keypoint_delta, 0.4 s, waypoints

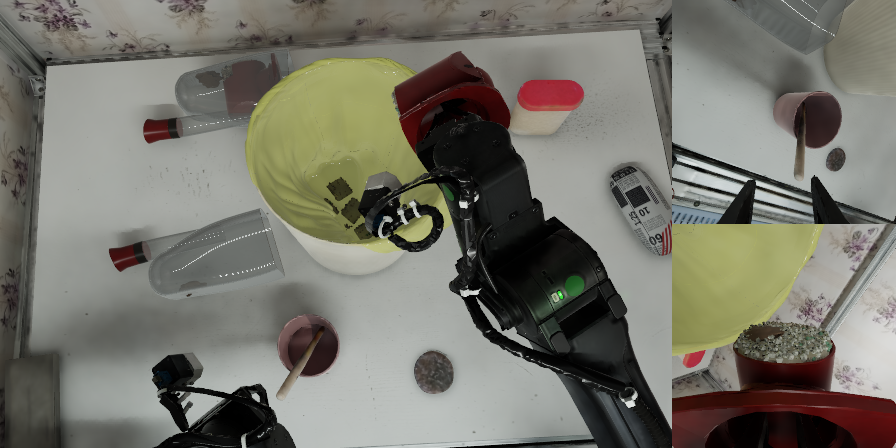R 101 607 276, -10 52 85, -51 -76 40, 19. L -138 803 -17, 11 88 46, 75 -37 54, 37. Camera 1013, -3 97 26, 100 3 0

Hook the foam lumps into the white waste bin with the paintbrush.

R500500500490486508510514492 L506500483523488502524491522
